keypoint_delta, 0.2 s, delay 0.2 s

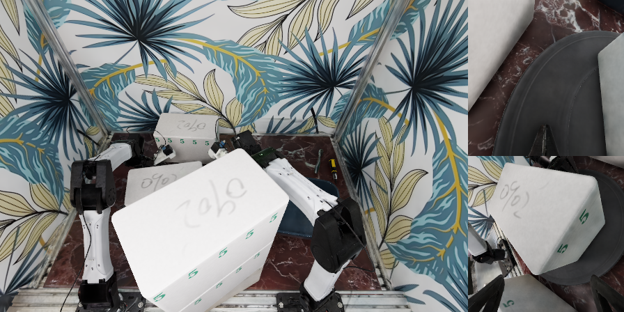R -61 663 419, -75 66 4, 55 58 60, 94. L -253 839 584, 74 67 8, 30 -22 -93, 0. Camera 877, 1 78 63, 100 -2 0

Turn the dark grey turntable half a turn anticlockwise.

L472512486484516512482514511
